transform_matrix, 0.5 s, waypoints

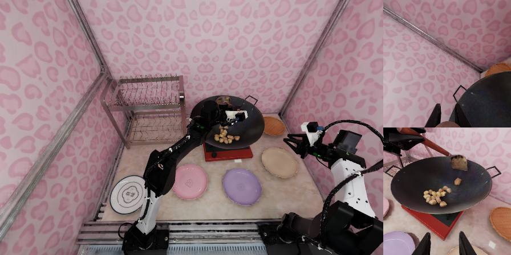R 319 -347 290, 75 59 -28, 62 -79 -2, 30. L 465 -152 350, 43 -90 2, -49 -25 -83, 18. Camera -96 80 871, 66 0 -75, -3 -100 -3
right matrix: 0.231 0.616 0.753 0.319 0.160 -0.788 0.595 -0.347 0.960 -0.017 -0.281 0.290; gripper: 0.030
left matrix: -0.756 -0.490 0.435 0.465 -0.354 -0.253 -0.900 -0.152 0.551 -0.835 0.018 0.350; gripper: 0.018

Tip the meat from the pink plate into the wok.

right matrix: 0.230 0.617 0.753 0.319 0.159 -0.787 0.596 -0.346 0.960 -0.018 -0.279 0.291; gripper: 0.031
left matrix: -0.749 -0.512 0.421 0.458 -0.329 -0.264 -0.907 -0.150 0.575 -0.818 0.030 0.318; gripper: 0.000
